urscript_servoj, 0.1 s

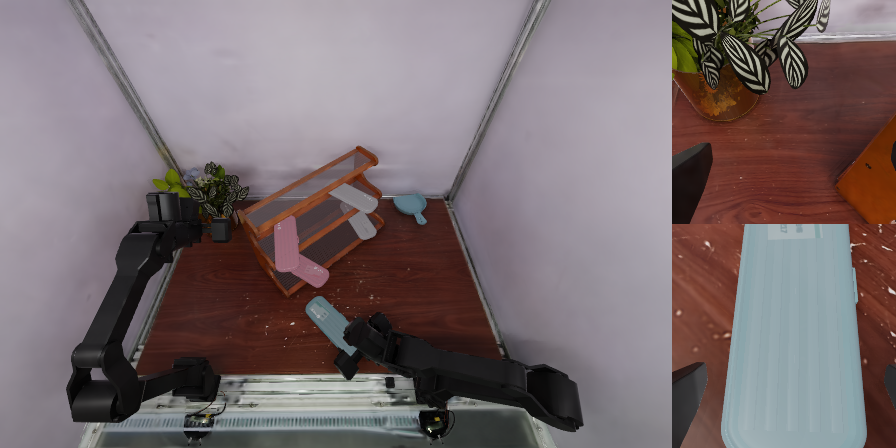R joints 69 50 19 -20 14 18, 122 -100 60, 44 48 -76, 73 -69 -2, 86. L joints 0 71 76 -46 0 1, 355 306 298, 76 0 -65, -1 -100 -1, 86. Camera -118 -68 878, 63 2 -77, 1 -100 -1
servoj([1.2043, 0.8765, 0.3258, -0.3503, 0.2363, 0.3118]) # right
rq_move(0) # right
servoj([0.0020, 1.2403, 1.3306, -0.7963, -0.0011, 0.0090]) # left
rq_move(1) # left

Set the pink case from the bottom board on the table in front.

servoj([1.0550, 0.9016, 0.3880, -0.3285, 0.1238, 0.1884]) # right
rq_move(1) # right
